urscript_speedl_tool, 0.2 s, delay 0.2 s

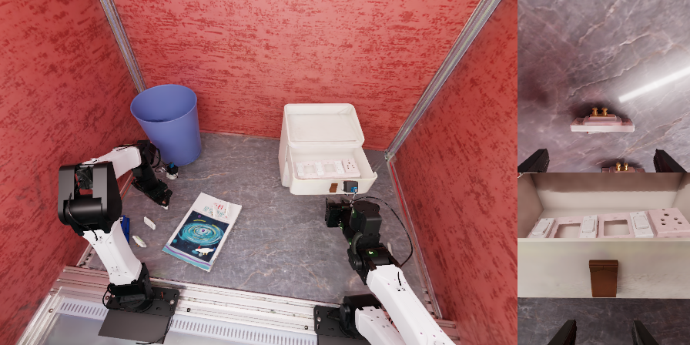R 259 637 399, -5 40 91, 100 2 5, 41. L -361 766 481, 0 100 -1, 83 -1 -56, 79. Camera 821, 2 78 62, 100 -2 0

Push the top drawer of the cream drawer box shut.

speedl(in_tool([-0.002, -0.002, 0.001, 0.00, 0.00, 0.00]), a=5) # right
rq_move(139) # right
speedl(in_tool([0.000, 0.000, 0.000, 0.00, 0.00, 0.00]), a=5) # left
rq_move(29) # left
